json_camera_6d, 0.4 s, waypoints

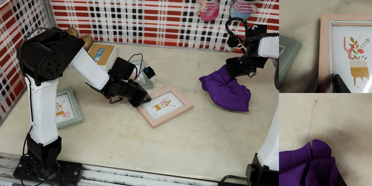R 360 -83 939, -15 22 97, 97 -16 18, 26. L 28 18 939, 63 22 74, 52 58 -62, 24. Camera 694, 0 -72 -70
{"right": {"position": [0.360, -0.083, 0.939], "rotation": [-0.196, -0.963, 0.186, 0.969, -0.162, 0.185], "gripper": 0.026}, "left": {"position": [0.028, 0.018, 0.939], "rotation": [0.571, -0.782, -0.251, 0.524, 0.582, -0.622], "gripper": 0.024}}

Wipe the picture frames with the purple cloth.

{"right": {"position": [0.310, -0.076, 0.904], "rotation": [-0.056, -0.961, 0.272, 0.979, 0.000, 0.202], "gripper": 0.000}, "left": {"position": [0.028, 0.019, 0.942], "rotation": [0.569, -0.778, -0.267, 0.523, 0.593, -0.612], "gripper": 0.000}}
